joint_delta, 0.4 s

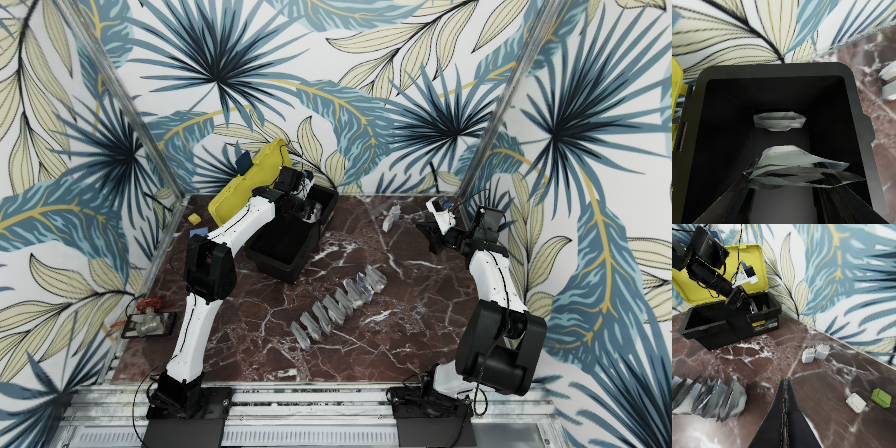R joints -20 85 61 -16 -54 -35, 401 -301 235, 69 62 -38, 67 -74 0, 0. L joints -25 138 127 -39 1 0, 566 38 128, 56 -29 -77, -44 -90 1, 56. Camera -118 -58 894, 62 -1 -78, -1 -100 0

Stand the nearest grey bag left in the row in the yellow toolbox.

L501529511510492495484
